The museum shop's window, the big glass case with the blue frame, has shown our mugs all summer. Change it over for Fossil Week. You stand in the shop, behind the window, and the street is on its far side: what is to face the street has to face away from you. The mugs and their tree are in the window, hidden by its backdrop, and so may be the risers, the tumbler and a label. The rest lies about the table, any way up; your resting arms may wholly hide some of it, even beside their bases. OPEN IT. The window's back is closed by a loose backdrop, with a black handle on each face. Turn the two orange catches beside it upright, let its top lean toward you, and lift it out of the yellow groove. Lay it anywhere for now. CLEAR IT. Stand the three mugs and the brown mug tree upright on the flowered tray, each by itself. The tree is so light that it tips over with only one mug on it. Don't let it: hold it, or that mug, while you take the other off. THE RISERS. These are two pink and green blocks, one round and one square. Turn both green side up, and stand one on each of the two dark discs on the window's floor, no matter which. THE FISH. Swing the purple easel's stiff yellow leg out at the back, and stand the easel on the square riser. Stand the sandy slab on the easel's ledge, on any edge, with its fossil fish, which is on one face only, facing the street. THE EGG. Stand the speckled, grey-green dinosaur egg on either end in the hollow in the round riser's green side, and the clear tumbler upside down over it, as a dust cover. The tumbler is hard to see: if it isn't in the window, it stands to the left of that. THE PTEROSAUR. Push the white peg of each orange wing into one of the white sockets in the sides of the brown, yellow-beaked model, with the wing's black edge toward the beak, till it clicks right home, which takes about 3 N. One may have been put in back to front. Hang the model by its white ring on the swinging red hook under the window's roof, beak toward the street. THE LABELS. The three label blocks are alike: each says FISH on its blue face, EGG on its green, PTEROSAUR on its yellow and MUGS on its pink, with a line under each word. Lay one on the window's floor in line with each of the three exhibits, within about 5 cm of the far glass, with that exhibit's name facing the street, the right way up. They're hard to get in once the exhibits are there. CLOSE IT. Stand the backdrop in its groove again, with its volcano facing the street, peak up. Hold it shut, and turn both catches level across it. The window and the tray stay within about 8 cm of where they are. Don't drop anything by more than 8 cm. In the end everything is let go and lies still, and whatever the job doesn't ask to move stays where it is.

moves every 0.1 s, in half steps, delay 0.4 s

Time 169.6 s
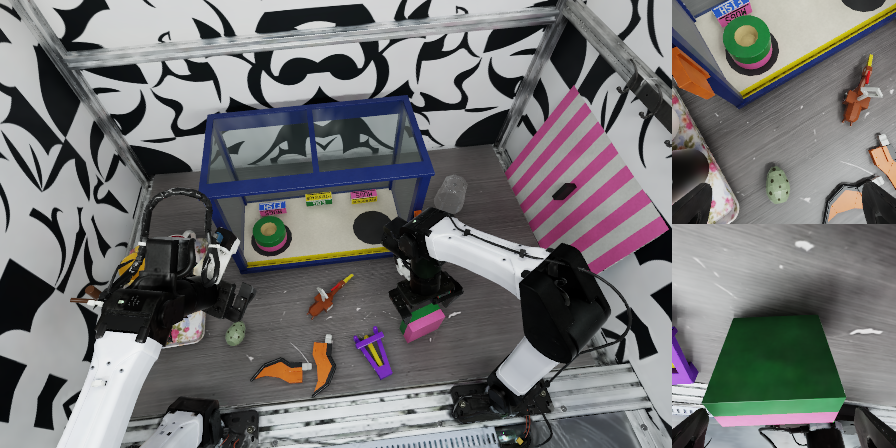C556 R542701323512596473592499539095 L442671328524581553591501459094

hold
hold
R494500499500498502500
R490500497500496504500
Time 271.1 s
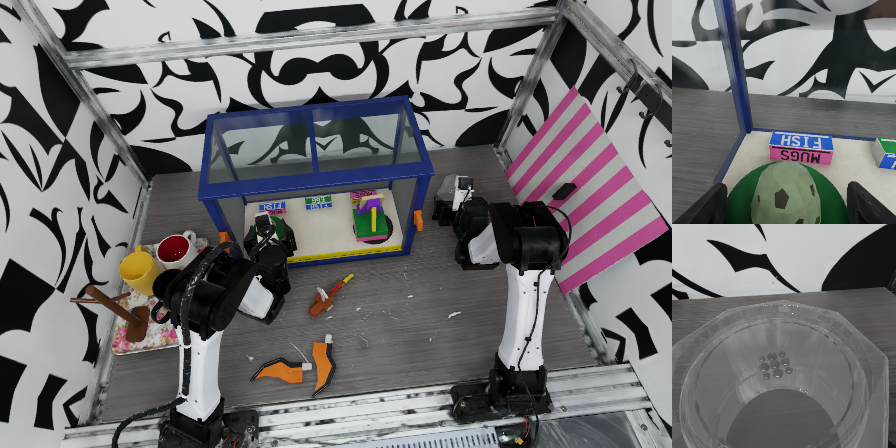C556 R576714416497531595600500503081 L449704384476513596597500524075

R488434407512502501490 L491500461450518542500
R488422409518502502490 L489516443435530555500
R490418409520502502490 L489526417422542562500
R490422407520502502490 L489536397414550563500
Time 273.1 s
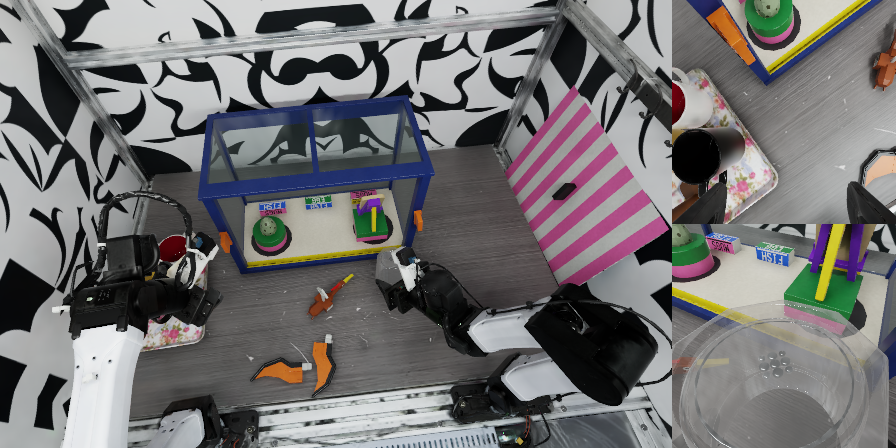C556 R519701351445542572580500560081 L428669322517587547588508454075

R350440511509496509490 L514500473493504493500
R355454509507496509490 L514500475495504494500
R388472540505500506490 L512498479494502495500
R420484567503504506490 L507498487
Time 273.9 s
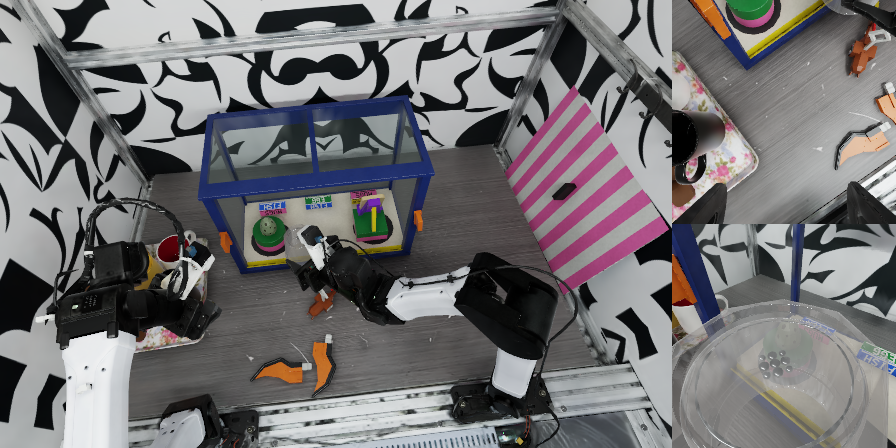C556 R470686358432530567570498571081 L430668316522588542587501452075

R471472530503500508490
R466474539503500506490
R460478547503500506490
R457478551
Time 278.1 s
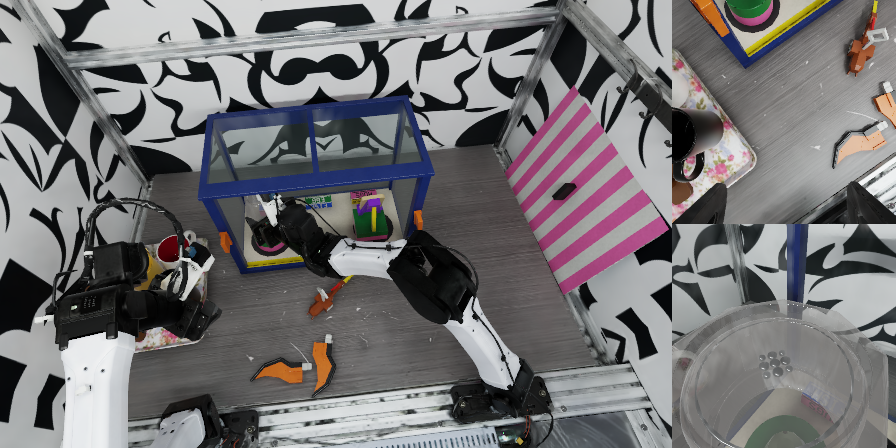C556 R447688385433525570572500569081 L430668316522588541588500452075

R506578501497500494490
R508574501495500494490
R508564501495500494490
R508558501495500494490
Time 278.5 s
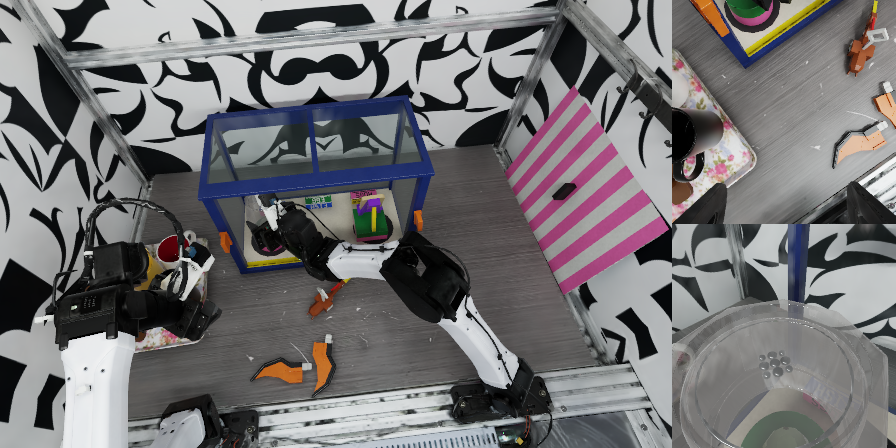C556 R446691386433524570572500569081 L430668316522588541588500452075

R508556501495500492490
R508558501495500492490
R508560501495500492490
R508556499495500492490
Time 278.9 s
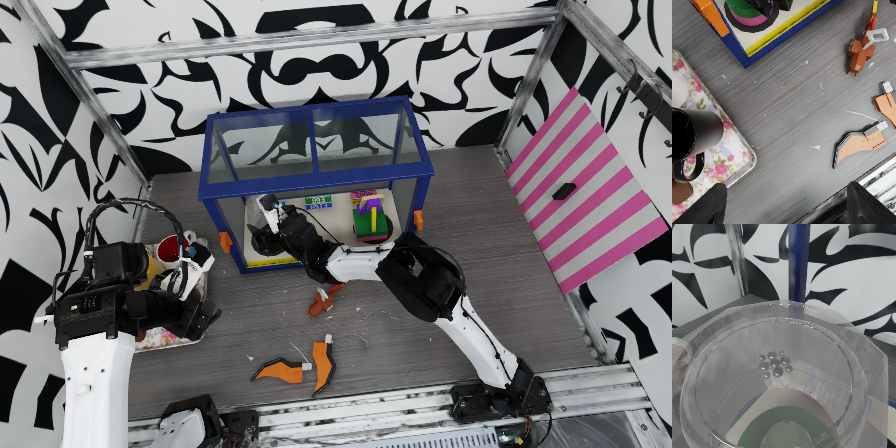C556 R446693386432523570572500569081 L430668316522588541588500452075

R506540499497500494490
R502512500
hold
hold
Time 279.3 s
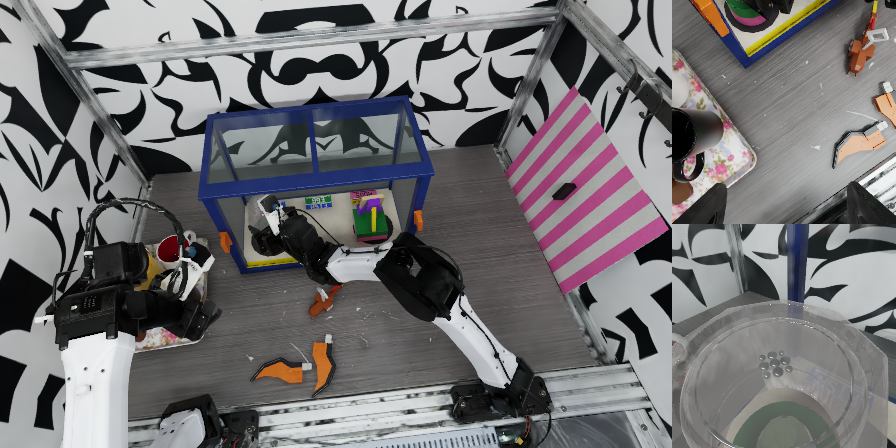C556 R447699386433526570572500569081 L430668316522588541588500452075

R500502500500500498515
R500502500500500498515
R500502500500500498513
hold
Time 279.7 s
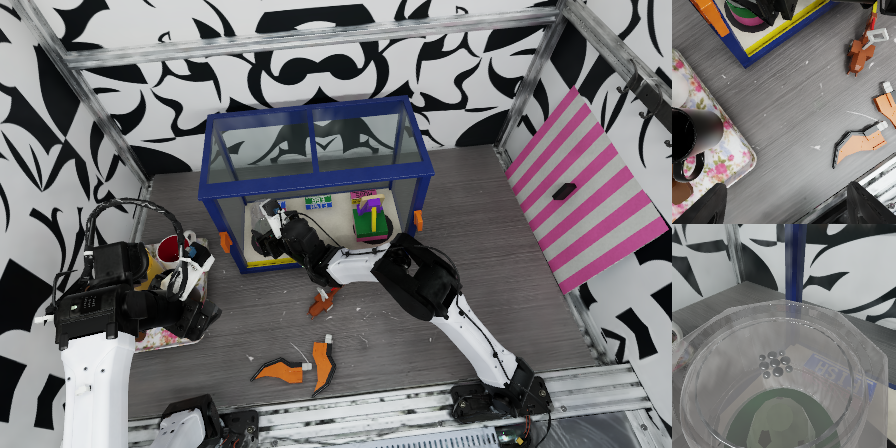C556 R447700386433526570572500569081 L430668316522588541588500452075

hold
hold
R509498487
R516492473
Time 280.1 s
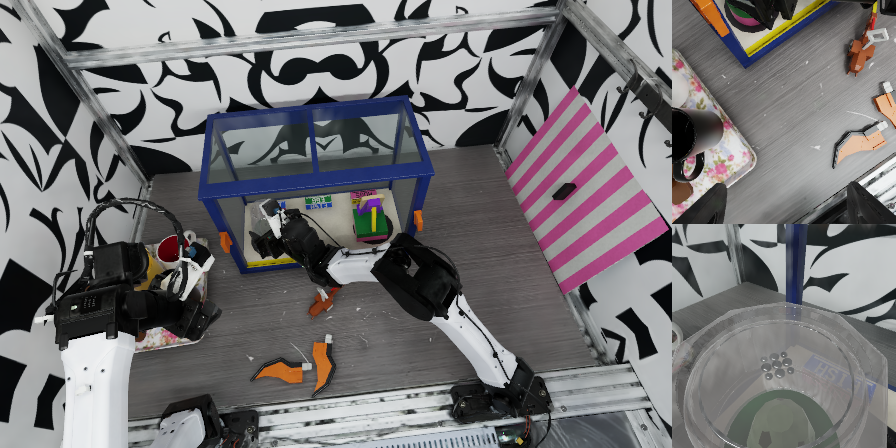C556 R447700386433526570572499569095 L430668316522588541588500452075

R530486460
R534460457
R532424459507500513500
R528406458511502517500
R535412447509500515500
R546428438505502510500
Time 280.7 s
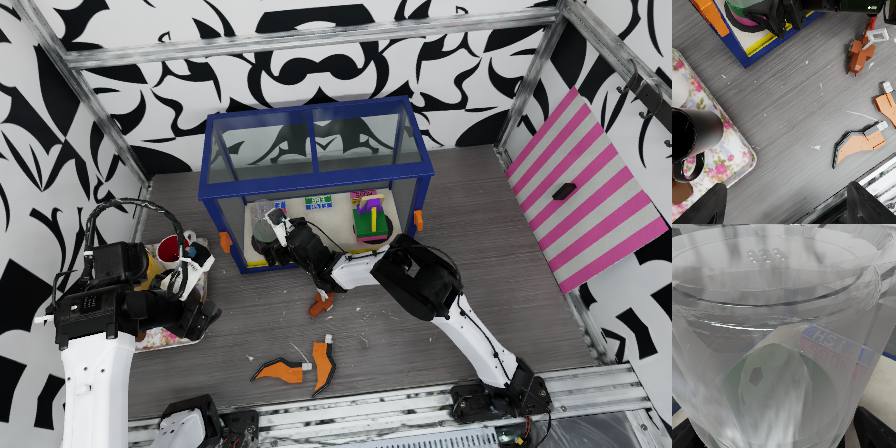C556 R453709381435535568572498570095 L430668316522588541588500452075

R577424426496502502500
R601410424488502495500
R622398418485504493500 L522512506488506497500
R630400415483506490500 L545526514476512496500
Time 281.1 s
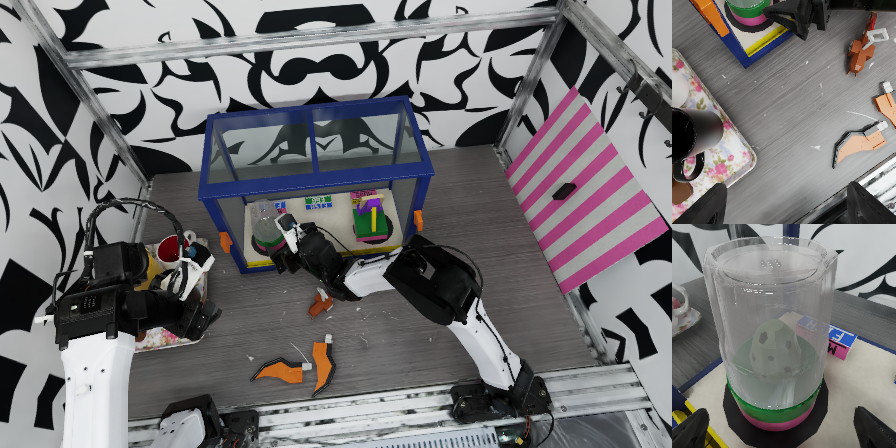C556 R460703373434533568571498570095 L430668316522588541588500452075

R637432405483506486500 L586546524460524501500
R643466398482506480500 L612566530445530507500
R651486399484506481500 L633572536452530520500
R657488401487508483500 L639570542465526529500
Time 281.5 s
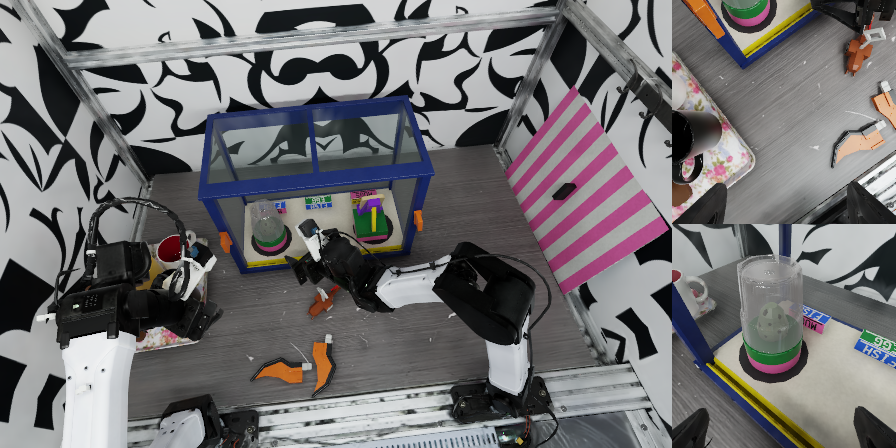C556 R477688360435537566571499570095 L434669317525589538585498447075

R648480409495508490500 L641564546485516533505
R642476414498510496500 L640564554497510534505
R621482428502508502500 L624568571503494532500
R604492437502508504500 L609570586509484531500
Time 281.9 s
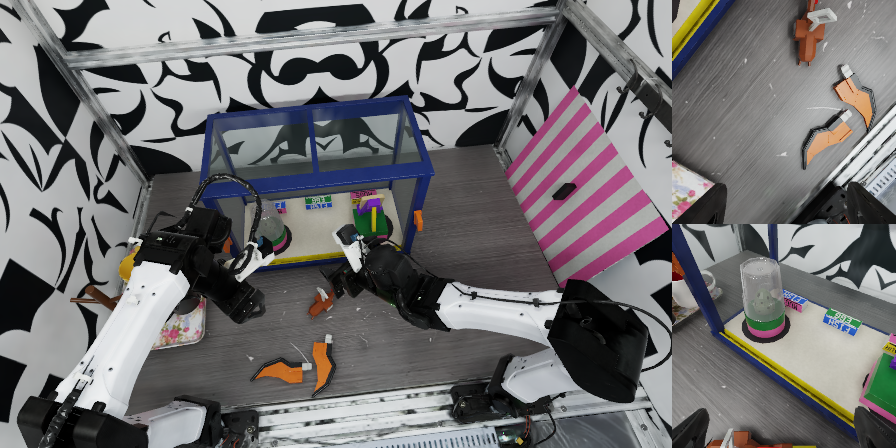C556 R500679345438543565572498569095 L457681322523597503569486429075

R574506454502506502500 L566588570508482521500
R553514468500506500500 L530610549507484515500
R530518483 L494602518501488512500
R517522489494504495500 L484588505499490510500
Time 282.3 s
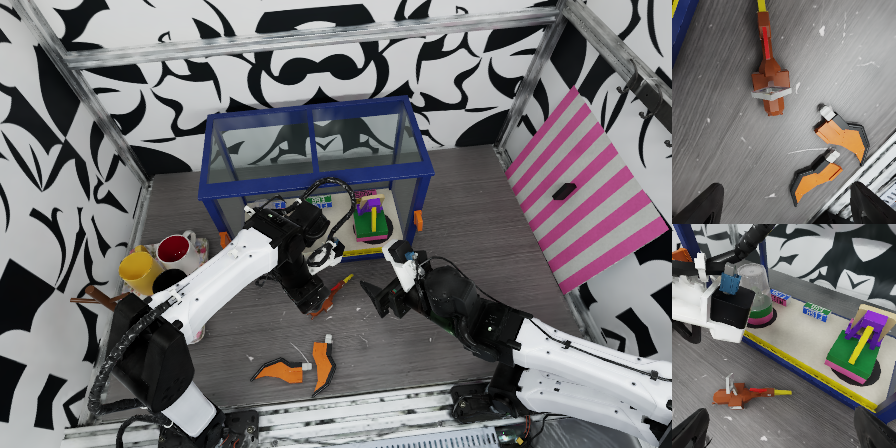C556 R519669333437536569574499567095 L483692332508600499564494423079

R511518493494502497500 L484556503499494506500
R508512495 L486532503500494504500
R508508495 L488518501500496504500
R506508495 L484516497497496506500
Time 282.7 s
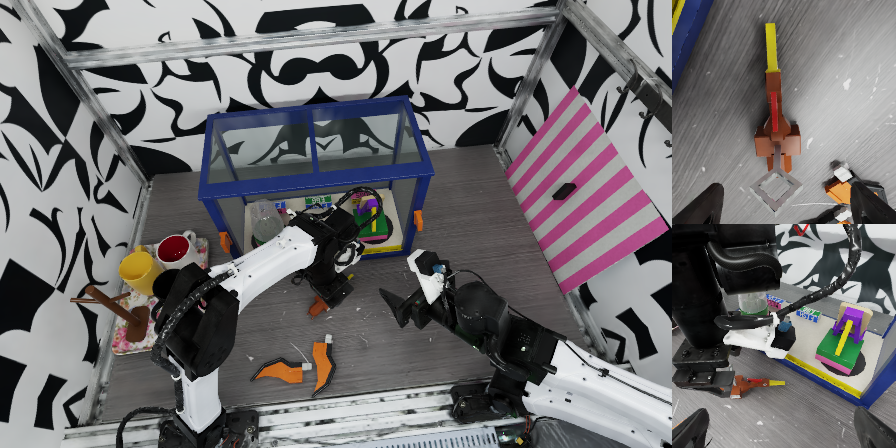C556 R525669330438533571575499566095 L487706337503600501568499427079

R506508497 L482518494495496508500
R504506498 L481518492495496508500
R502504498 L483516492495496508500
L485512493495498506500
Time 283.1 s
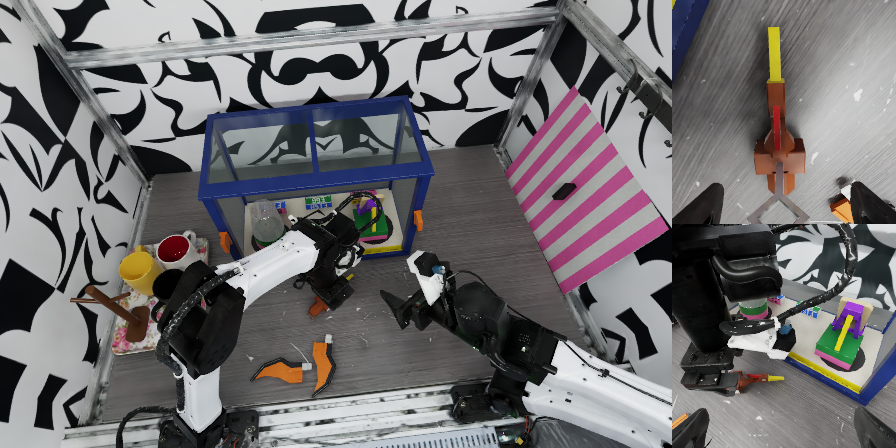C556 R526670330438535571575499566095 L488708338504600503568499427079

L492506495
L494502495
L496502496
L498502496
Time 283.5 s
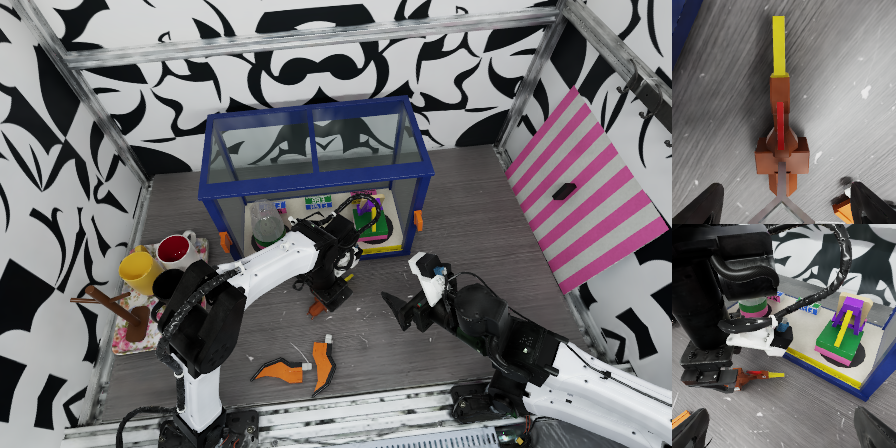C556 R526671329438535570575500566095 L486710337502600502569500428079

hold
hold
hold
hold
L500508500
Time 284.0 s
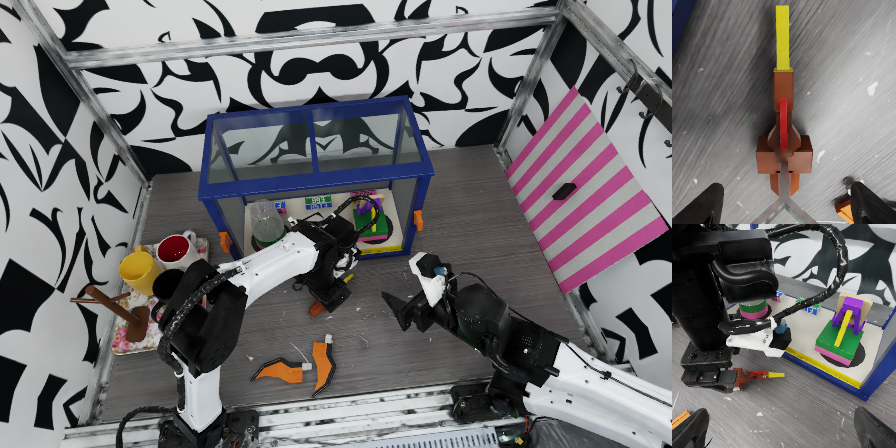C556 R526671329438535571575500566095 L485710337501600502569500428079

L500516500
L500530502
L502542504
L503544508502500498500
L505542510
L509530515
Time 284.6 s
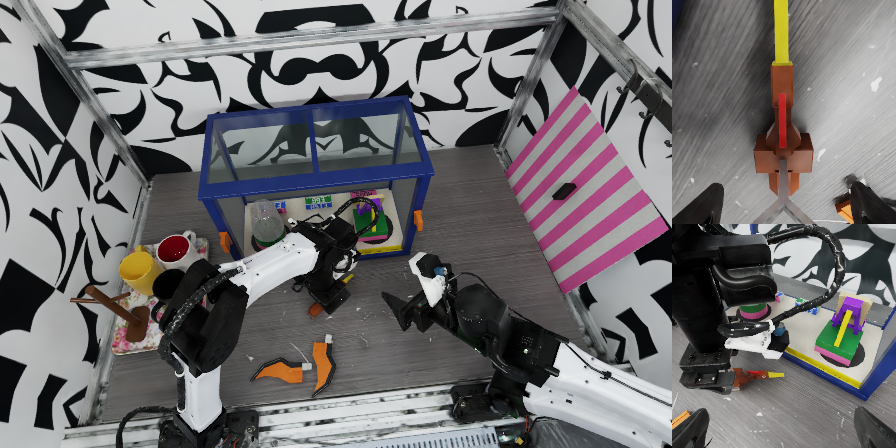C556 R526671329438535571575500566095 L485712336500600500569500428079

L509522515506500497500
L509512513506500497500
L507506511
L505506510
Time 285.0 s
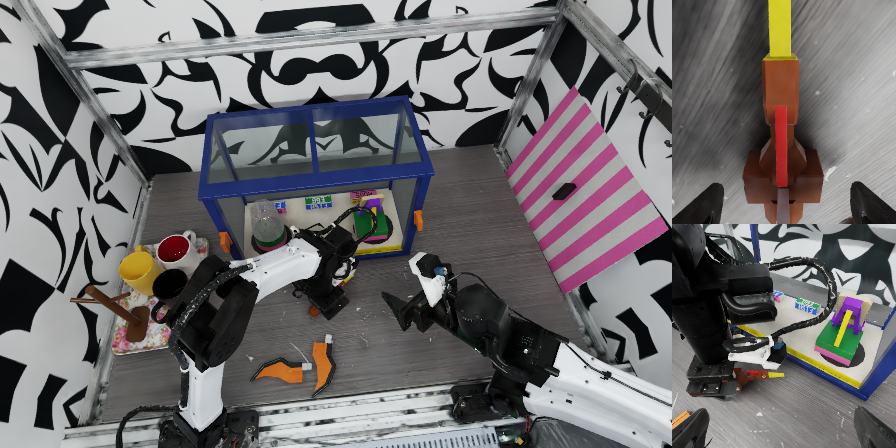C556 R526671329438535571575500566095 L484720335499600498569500428079

L505506508
L505506508
L505506506
L503506506
L503506506
L503506506
L503506506
L503506506
L503506506
L503506506
L503506506
L503506506
R480484500494504522494 L503506506502500498460
R462470501486508545494 L503506506502500498460
R434462496472508570466 L502484502502500500460
R418460495462510587469 L500460500500500500460
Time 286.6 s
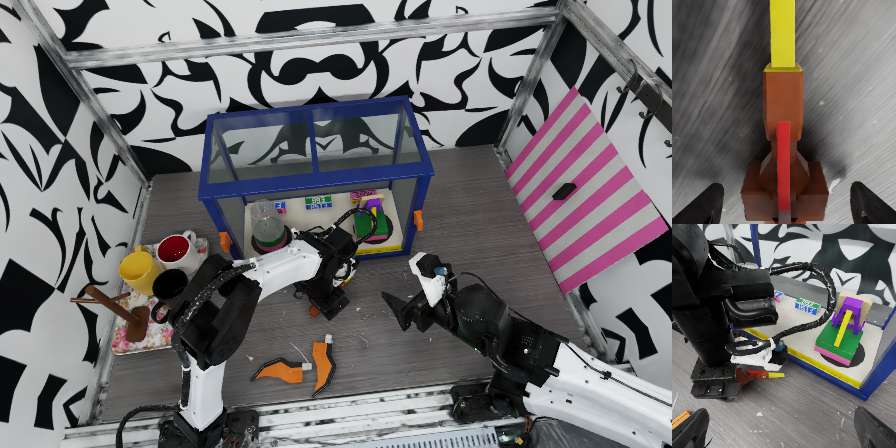C556 R526671329438535571575500566095 L484720336499600499569500428079

R418464491458508587482 L502432500500500500460
R427462490459508583500 L504404502502500498460
R448466494468508563500 L512382505509478489490
R464474495476506546500 L516368503516458481490
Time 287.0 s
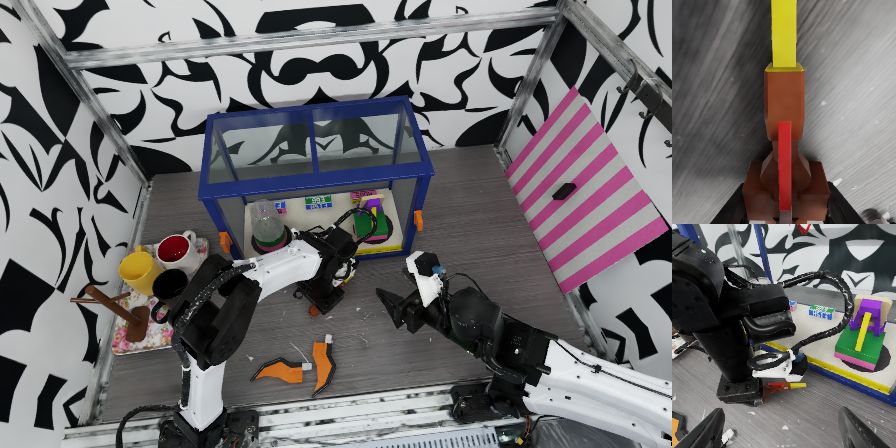C556 R518669327432528568573524564059 L484720336499600499569500428044

R484480501485504529500 L522374504521432470490
R494488503492504517500 L531388509524414458490
R498492504495504510500 L533398509521402448490
R500498504498502504500 L536406505517396439490
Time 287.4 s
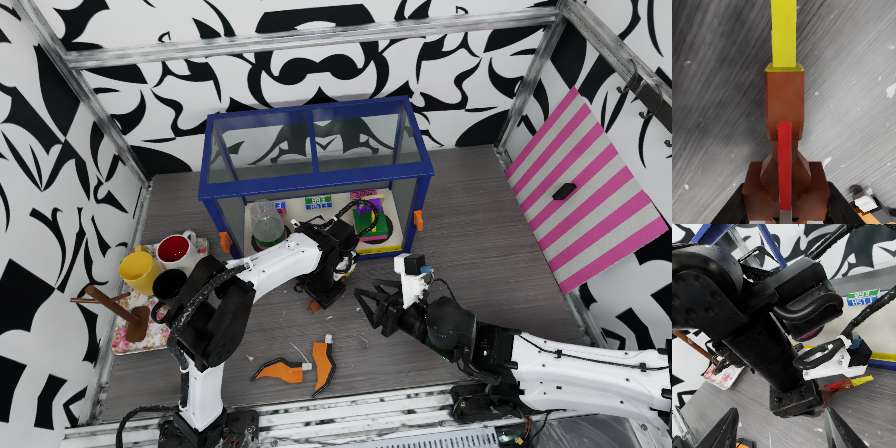C556 R507668325426519565563554556057 L485710337500600501575501433044

L540402505514396429490
L543394510513398421490
L545390512509402414490
L547388512506406408490
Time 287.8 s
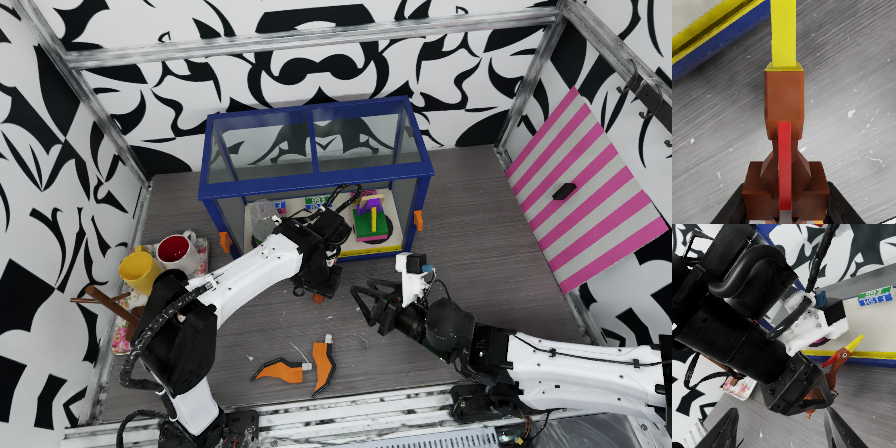C556 R506666325426516565559560554057 L486698337513598514595491471044

L545390510500414404490
L543390508497420401490
L542394506496432407490
L538398503495444413490
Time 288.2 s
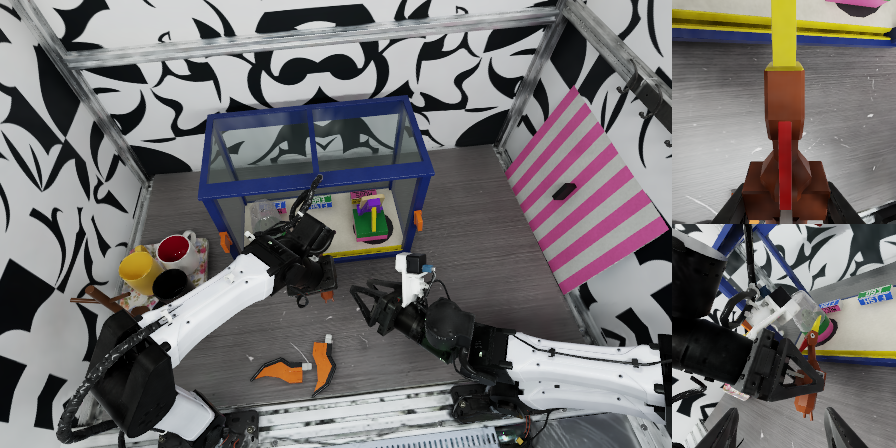C556 R506666325426516565559560553057 L489688336533589531590460519044

L530414501498462432490
L522426500501476448490
L520436502505488464490
L518444502508496475490
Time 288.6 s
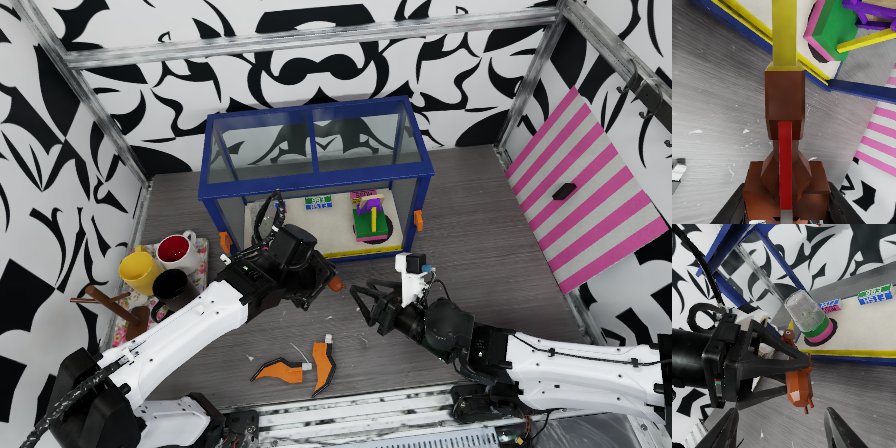C556 R506666325426516565559560553057 L492680336550574545555433551043

L516450501510500481490
L514452499511502485490
L514454497511504485490
L512454497511504487490
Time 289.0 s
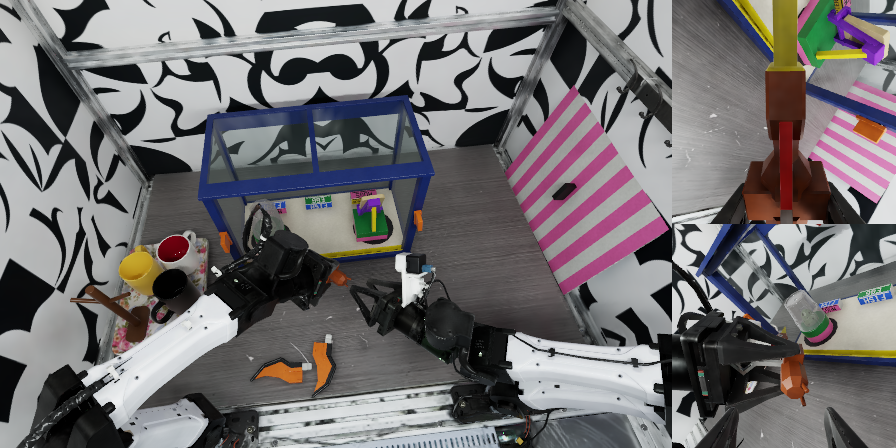C556 R506666325426516565559560553057 L493676336555568549537428559043

L510460497511504489490
L508472499507504493490
L506488501
L504496502
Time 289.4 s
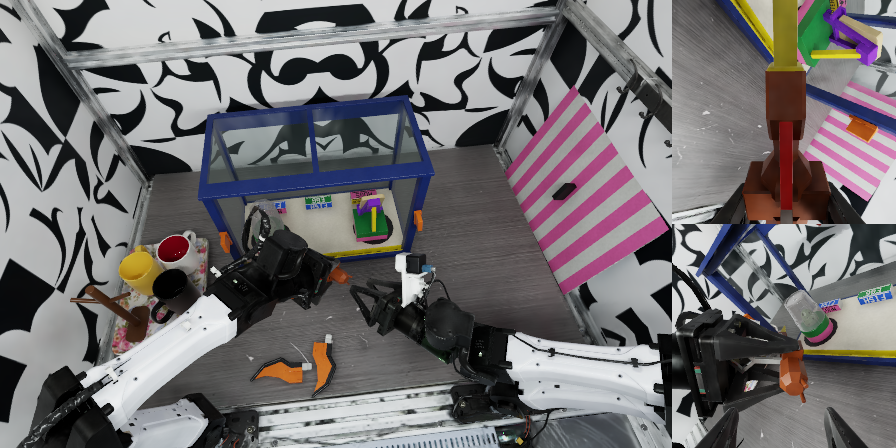C556 R506666325426516565559560553057 L494674336557565550534426558043

hold
hold
hold
R493498507
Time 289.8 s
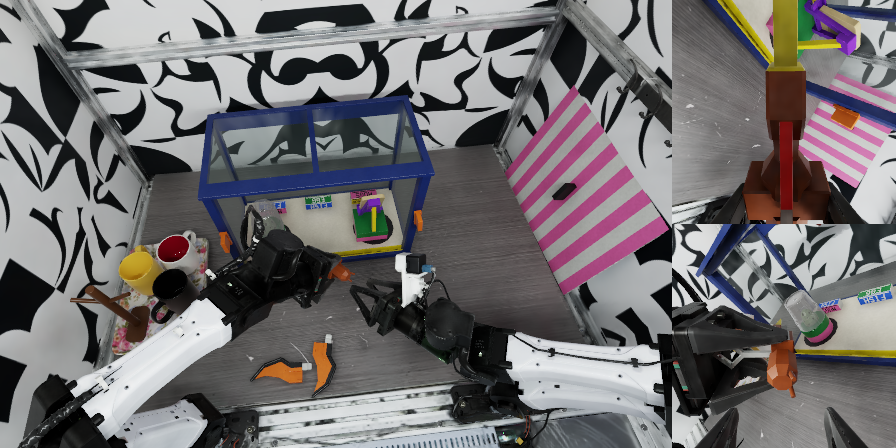C556 R506666325426516565559560553057 L495670336560562551532423555043

R487498515500502502500
R473498528
R463490537
R456480540503502508500
R457476538503500508500
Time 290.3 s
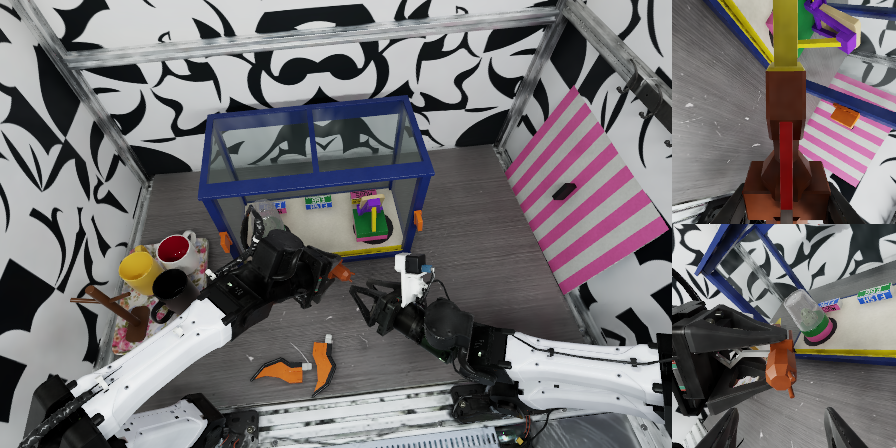C556 R506668326426518565561560553057 L495670336560562551532423555043

R467474529505500508500
R476474524505500508500
R485478513505500506500
R491478509504500504500
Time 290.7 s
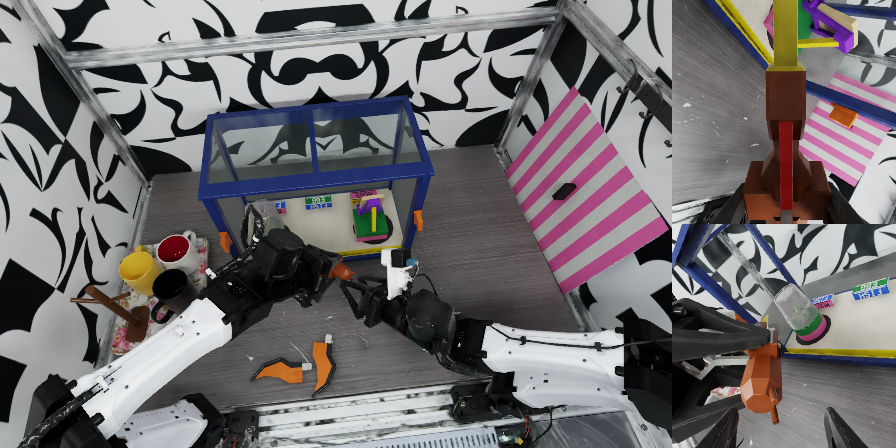C556 R500671331428521566563559550057 L495670336560561551532423555043

R494478505
R495480506
R498484504
R498488504
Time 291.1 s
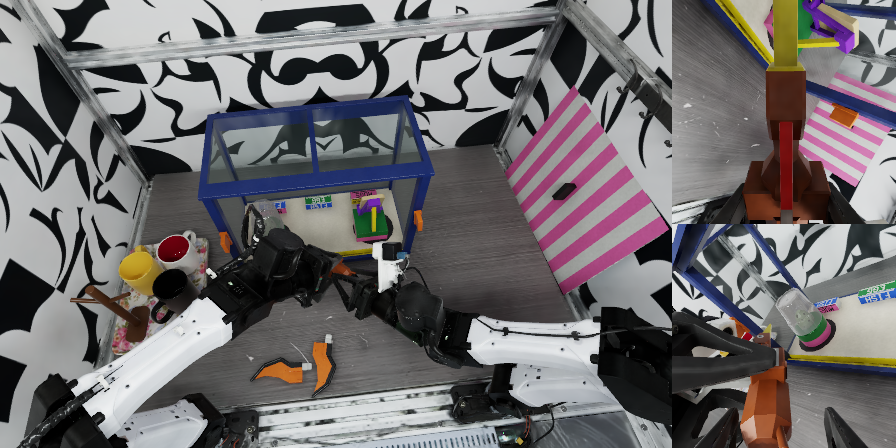C556 R497671334428519566562560550057 L496670336560561551533423555043

R498488504
R500492502
hold
hold
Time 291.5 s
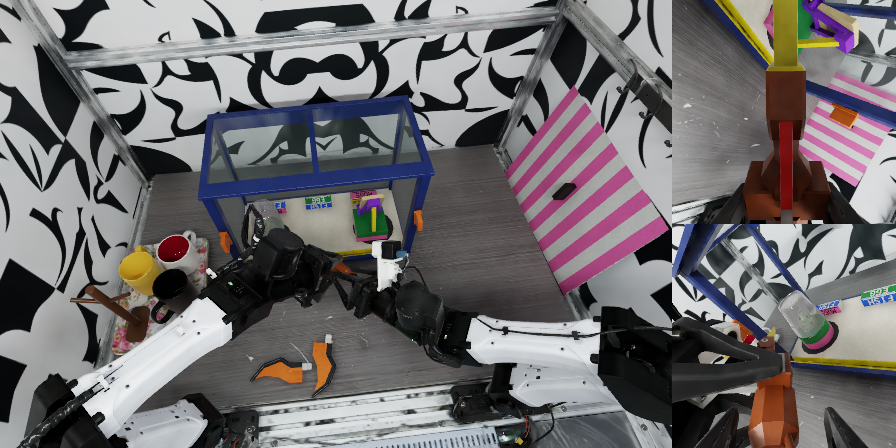C556 R497669334427518566561560551057 L496670336560561551533423555043

hold
R502502500500500500460
R502500500500500500460
R502500500500500500462
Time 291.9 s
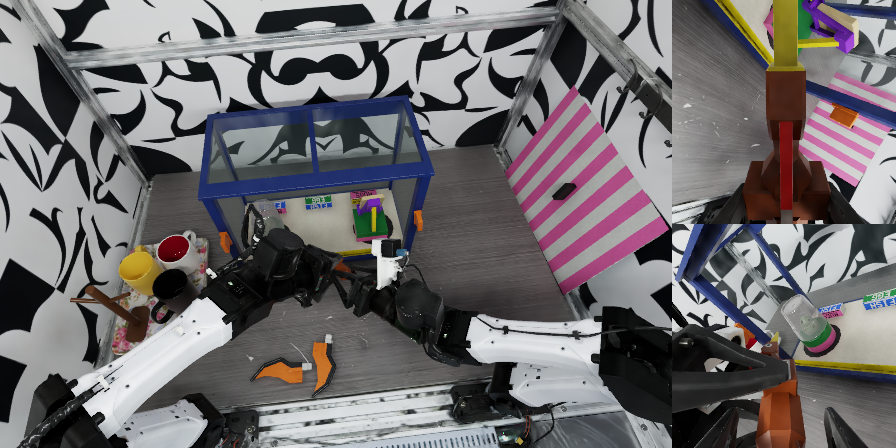C556 R497668334427517566561560551057 L496670336560561551533423555043

R500500500500500500475
R500500500500500500475
R500500500500500500475
hold
